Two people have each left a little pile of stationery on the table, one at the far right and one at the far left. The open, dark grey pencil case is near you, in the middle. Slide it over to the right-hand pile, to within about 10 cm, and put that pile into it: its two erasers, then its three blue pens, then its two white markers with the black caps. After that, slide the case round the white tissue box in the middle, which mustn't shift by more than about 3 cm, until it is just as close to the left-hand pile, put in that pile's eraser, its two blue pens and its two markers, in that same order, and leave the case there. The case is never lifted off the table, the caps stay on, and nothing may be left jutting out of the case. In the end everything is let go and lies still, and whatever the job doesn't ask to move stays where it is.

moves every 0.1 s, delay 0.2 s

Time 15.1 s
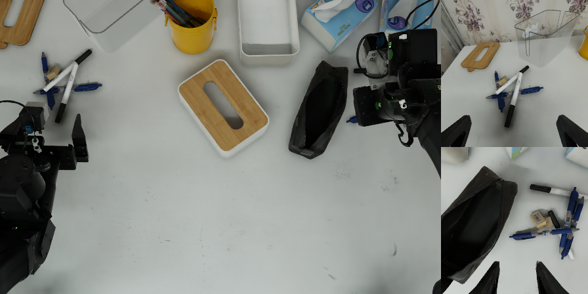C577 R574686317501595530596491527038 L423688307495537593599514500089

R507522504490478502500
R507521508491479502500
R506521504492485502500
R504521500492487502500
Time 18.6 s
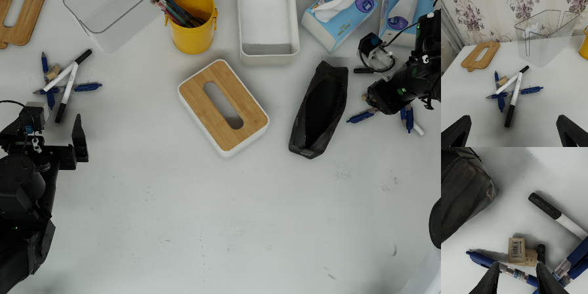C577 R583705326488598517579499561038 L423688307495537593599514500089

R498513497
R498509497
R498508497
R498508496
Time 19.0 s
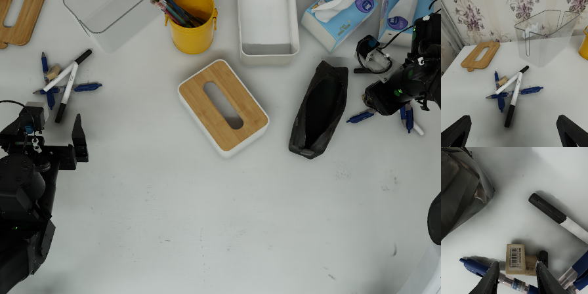C577 R583708326488598516580499561038 L423688307495537593599514500089

R499507496
R500505498498501499470
R502502500499501499470
R502501501500500499485
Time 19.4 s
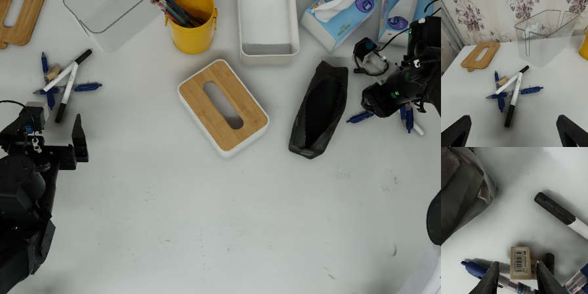C577 R582709325489598515580500560023 L423688307495537593599514500089

R502499501500500499488
R501499500500500499488
R501499500500500499488
R501489500
R501480500
R497461500501504500490
R492445499502509500490
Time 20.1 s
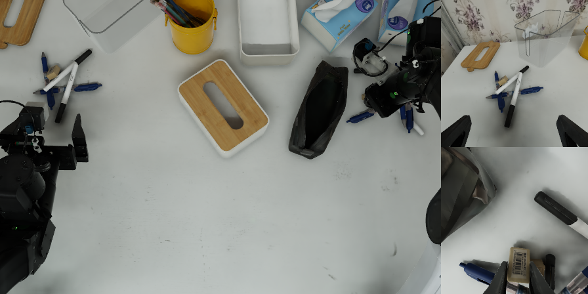C577 R582709326490598515580500560021 L423688307495537593599514500089

R486440496502515501490
R482437493503519501490
R483441492503519501490
R487448492503519501490
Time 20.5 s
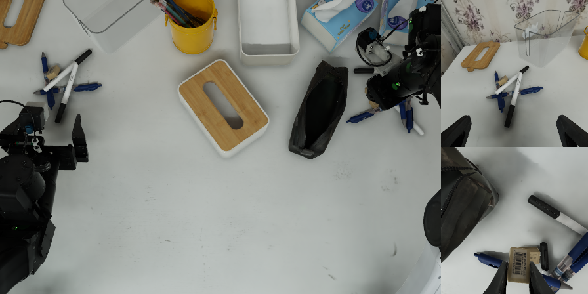C577 R579699326492599514586500551021 L423688307495537593599514500089

R492459494503515501490
R495467494503512501490
R498472496503508501490
R499473498505505501490
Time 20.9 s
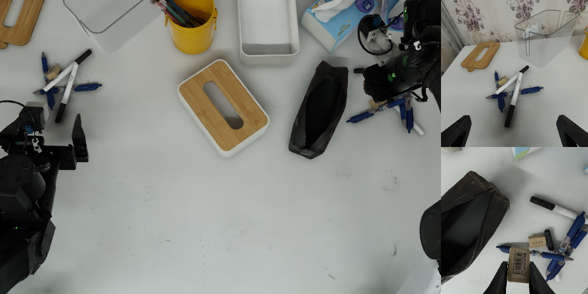C577 R576691324495599514593500537021 L423688307495537593599514500089

R499474501506503501490
R499475501506501500490
R499476501506500500490
R498476502506500500490
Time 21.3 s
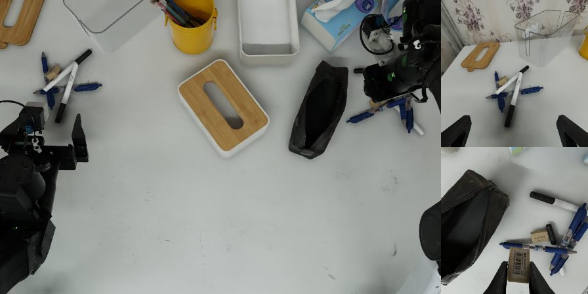C577 R576690324495599513594500534021 L423688307495537593599514500089

R498478502506500501490
R499485502504500501490
R499494501
hold
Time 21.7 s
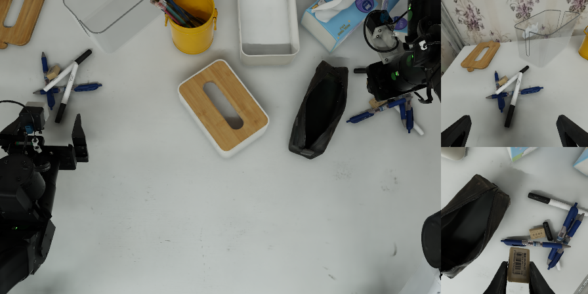C577 R576684323495598518594498533021 L423688307495537593599514500089

R499505500
R499505500
R499505500
R499505500
R500505500
R500505500
R500505500
R500505500
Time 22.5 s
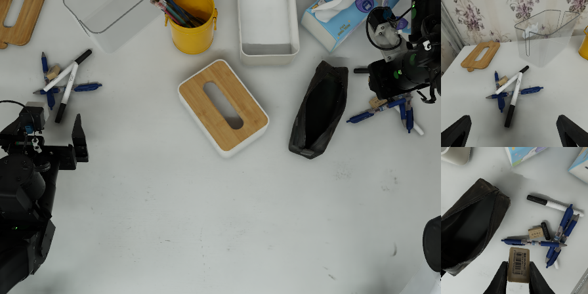C577 R575683324495598519594498533021 L423688307495537593599514500089

R501504500
R501504500
R501504500
R501503500
hold
